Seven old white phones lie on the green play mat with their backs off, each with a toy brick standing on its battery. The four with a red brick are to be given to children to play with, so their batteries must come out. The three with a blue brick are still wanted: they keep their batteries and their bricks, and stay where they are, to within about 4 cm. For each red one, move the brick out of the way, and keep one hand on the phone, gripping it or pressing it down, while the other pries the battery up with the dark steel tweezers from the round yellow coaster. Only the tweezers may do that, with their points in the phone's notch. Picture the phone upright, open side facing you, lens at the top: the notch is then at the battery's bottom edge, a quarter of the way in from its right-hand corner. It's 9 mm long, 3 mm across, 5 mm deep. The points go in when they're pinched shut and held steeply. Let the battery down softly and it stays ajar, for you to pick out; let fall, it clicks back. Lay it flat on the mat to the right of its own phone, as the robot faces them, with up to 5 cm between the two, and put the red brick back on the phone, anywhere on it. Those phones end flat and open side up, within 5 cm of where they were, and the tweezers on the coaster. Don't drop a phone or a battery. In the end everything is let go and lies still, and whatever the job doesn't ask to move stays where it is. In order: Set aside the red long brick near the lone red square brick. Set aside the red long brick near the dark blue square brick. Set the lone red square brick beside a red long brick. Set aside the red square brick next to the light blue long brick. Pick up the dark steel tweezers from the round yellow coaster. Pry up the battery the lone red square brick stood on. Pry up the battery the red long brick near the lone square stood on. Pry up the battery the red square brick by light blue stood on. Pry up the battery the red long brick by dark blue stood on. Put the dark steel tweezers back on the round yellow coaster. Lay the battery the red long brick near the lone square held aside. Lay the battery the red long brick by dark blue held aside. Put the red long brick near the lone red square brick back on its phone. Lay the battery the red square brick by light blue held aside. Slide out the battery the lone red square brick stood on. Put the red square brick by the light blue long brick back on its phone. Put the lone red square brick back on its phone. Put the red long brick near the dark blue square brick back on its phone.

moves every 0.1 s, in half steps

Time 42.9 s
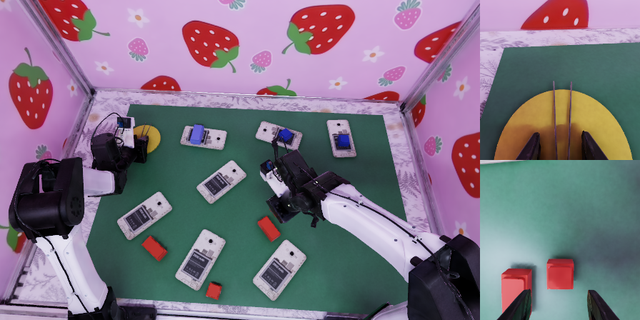C561 R529687320481595525579499562051 L420699382515544588599500483037

L499512496
L503512497
L503512497
L501512496
L501512496
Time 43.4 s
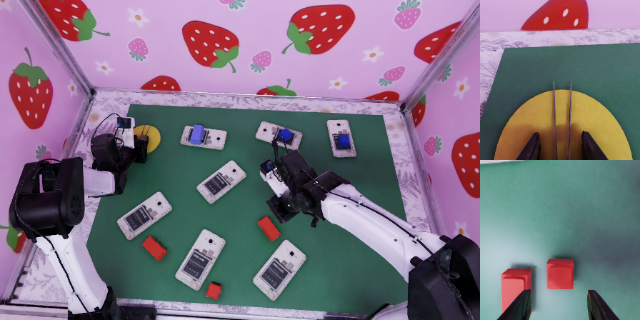C561 R529687320481595525579499562051 L420699382515544589599500483037

L501512496
L501512496
L499512496496500501464
L499514496496500501464
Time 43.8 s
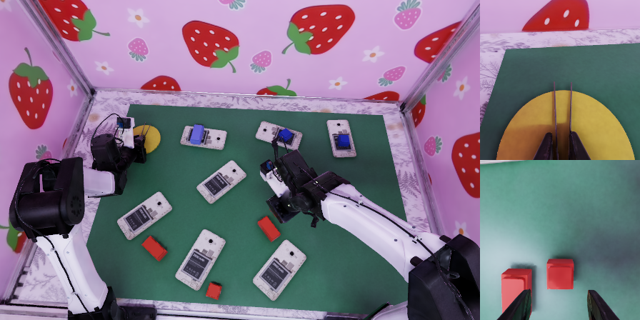C561 R529687320481595525579499562051 L420699382515543589599501483016

L502514494494500500485
L502514494
L502518492492500500500
L501522490490500499500
L502492492490500499498
L501464496492500500498
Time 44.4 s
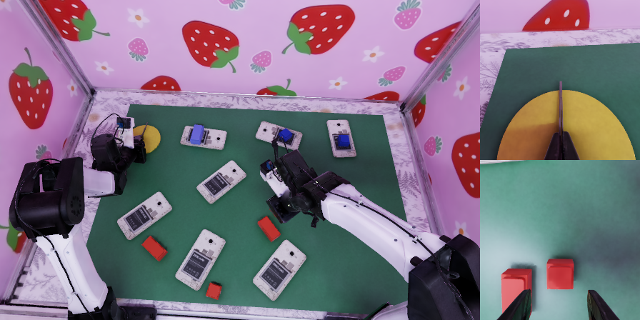C561 R529687320481595525579499562051 L420699382514544588599501483003

L502436501
L500410506500500500498
L498416512
L499424516512500502498
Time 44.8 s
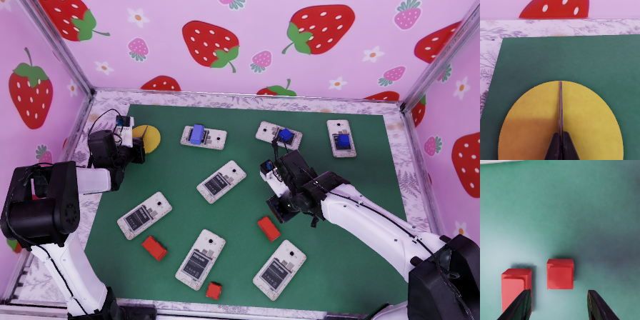C561 R529687320481595525579499562051 L420698379515552584599498483003

L497428522516500501498
L497426524518500501498
L497426524518500501498
L497426524518500501498
L497426524518500501498
L499426525518500501498
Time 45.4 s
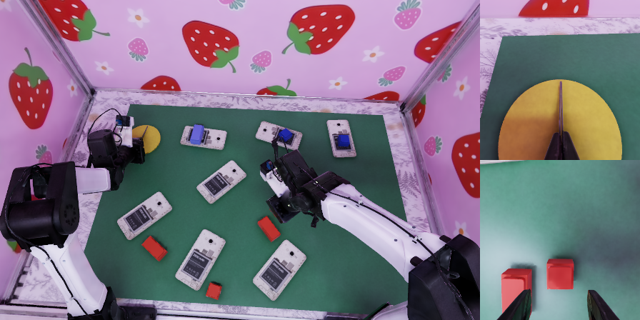C561 R529687320481595525579499562051 L420698379515553583599498483003

L498428527520500502498
L499438525518500501498
L499462516514500502498
L500484508508500500498
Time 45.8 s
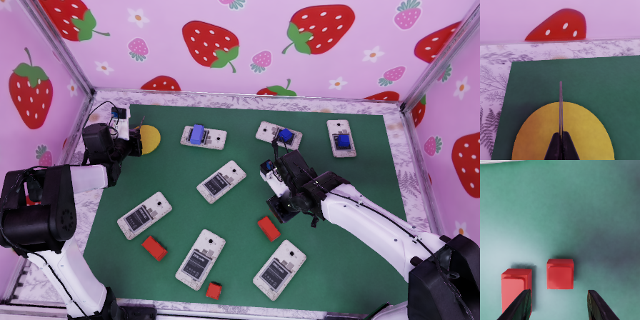C561 R529687320481595525579499562051 L420689382515547587599500483003

hold
hold
hold
L501506498
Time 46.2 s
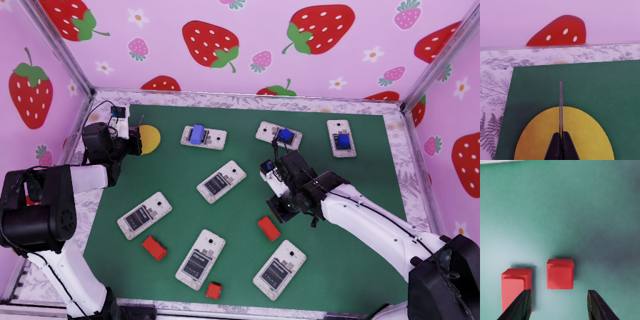C561 R529687320481595525579499562051 L420688383515545588599501483003

L501508498
L501510496
L501510496
L501510496
L501510496
L501510496
R486504498483498507500 L518524455472506502498
R473508494466496517500 L536540415446512505498
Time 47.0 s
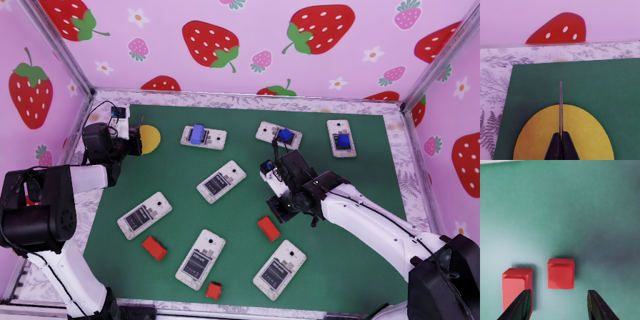C561 R528687320480595523579502562051 L420690381515549586598500483003

R446498521450496533460 L565514367428522512498
R429490543442498545460 L586476338421530518498
R415486560440502555467 L597454322423536527498
R411486559438504561488 L592452319423540533498
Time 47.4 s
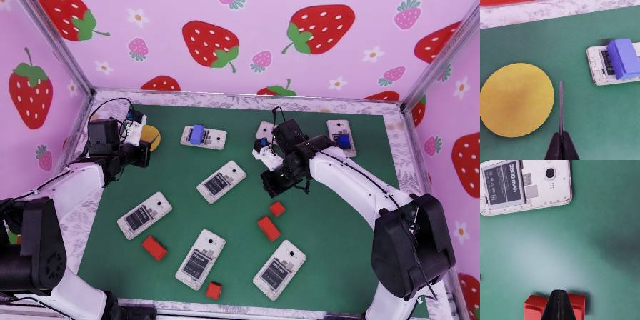C561 R518685333460592505577530557001 L435682362523573565594500467003

R410498556437504563500 L587464322423542540498
R412506557437506563500 L581474322424544544498
R422518550445506557500 L581498322424546550498
R432524544453506551500 L580512326428548553498
